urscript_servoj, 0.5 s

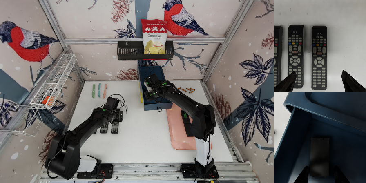R joints 36 116 109 -53 7 8, 427 -28 172, 46 20 -87, 41 -91 1, 45. L joints -20 78 51 -36 -9 -18, 307 218 106, 45 1 -89, 0 -100 -1, 80. Camera -116 53 880, 64 1 -77, 0 -100 -1
servoj([0.6289, 2.0270, 1.8951, -0.9164, 0.1200, 0.1449]) # right
rq_move(134) # right
servoj([-0.3576, 1.3595, 0.8873, -0.6332, -0.1522, -0.3189]) # left
rq_move(43) # left

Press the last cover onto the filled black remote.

servoj([0.6281, 2.0148, 1.8613, -0.8707, 0.1085, 0.1517]) # right
rq_move(133) # right
rq_move(42) # left
